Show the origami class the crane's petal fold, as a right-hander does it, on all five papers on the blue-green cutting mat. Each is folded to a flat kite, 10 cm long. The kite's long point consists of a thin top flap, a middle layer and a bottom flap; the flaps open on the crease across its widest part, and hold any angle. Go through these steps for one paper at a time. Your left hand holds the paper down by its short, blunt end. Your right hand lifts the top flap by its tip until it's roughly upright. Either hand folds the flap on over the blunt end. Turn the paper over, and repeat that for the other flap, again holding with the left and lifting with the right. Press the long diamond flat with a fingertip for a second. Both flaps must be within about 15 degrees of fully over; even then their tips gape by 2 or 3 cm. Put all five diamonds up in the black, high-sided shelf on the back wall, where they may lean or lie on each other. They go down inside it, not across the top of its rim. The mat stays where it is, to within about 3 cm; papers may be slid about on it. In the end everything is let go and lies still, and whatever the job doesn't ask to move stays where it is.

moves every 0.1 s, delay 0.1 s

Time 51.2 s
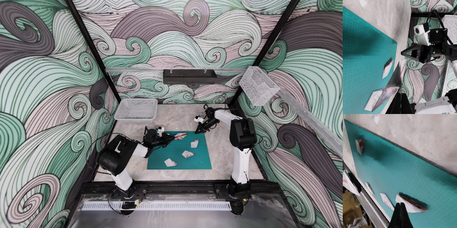C549 R552688357437575479572566522008 L505675339587527541522404517001

R484470500503511516523 L478471492502503496500
R482470502504513518500 L476468492504503496500
R481472502503514519500 L475468491504504496500
R483476501502513517500 L477472491504504497500
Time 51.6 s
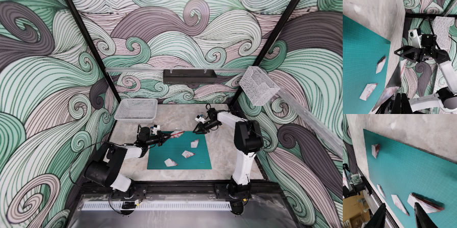C549 R548682354427567487565574516040 L498666339588523541518403517001

R481473503503514519500 L487480492504504498500
R477470503504515521500 L497490492503504499500
R474468500504516523500 L500495494502504500500
R472465501505517525500 L500494497504502500500
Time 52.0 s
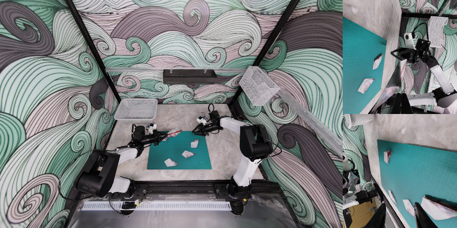C549 R545679351418557499557582505040 L493662337589521540516403517001

R469463503507517526500 L499493498504502500500
R469462503507517526500 L499491500505501499500
R470460503508517526500 L499492500505501499500
R471457503510517526500 L499492500504500499500
